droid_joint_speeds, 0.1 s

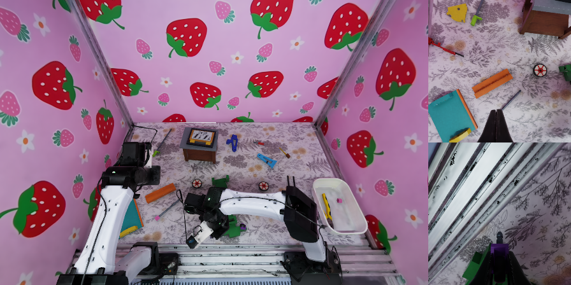R joints 72 117 92 -67 -7 -59, 98 69 65, -13 4 -99, 75 66 -7, 17. L joints -1 61 65 -62 0 -1, 264 302 222, 50 0 -86, 0 -100 0, 0. Camera -122 61 885, 64 0 -77, -1 -100 -1

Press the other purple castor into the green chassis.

[0.13, -0.08, 0.00, -0.29, 0.50, 0.15, 1.00, 0.00, 0.00, 0.00, 0.00, 0.00, 0.00, 1.00]
